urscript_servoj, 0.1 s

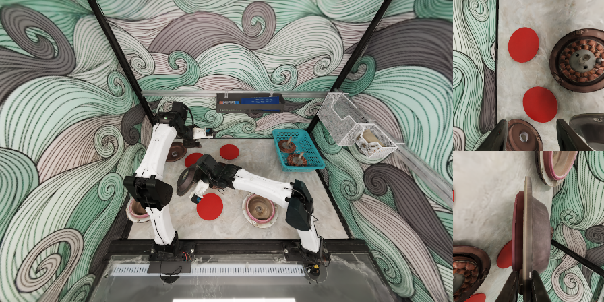R joints 60 122 107 -29 -4 -105, 281 209 187, 31 66 -69, 10 69 71, 11. L joints -7 114 129 -78 19 80, 442 199 288, 39 -37 -84, -91 -5 -40, 54. Camera -55 60 795, 65 0 -76, 0 -100 0
servoj([1.0424, 2.1219, 1.8681, -0.5034, -0.0665, -1.8299]) # right
rq_move(223) # right
servoj([-0.1199, 1.9822, 2.2567, -1.3697, 0.3255, 1.3988]) # left
rq_move(103) # left

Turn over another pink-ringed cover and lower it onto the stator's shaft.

servoj([1.0421, 2.1260, 1.8702, -0.4901, -0.0638, -1.8317]) # right
rq_move(255) # right
servoj([-0.1589, 2.0505, 2.3428, -1.4064, 0.3106, 1.6065]) # left
rq_move(101) # left
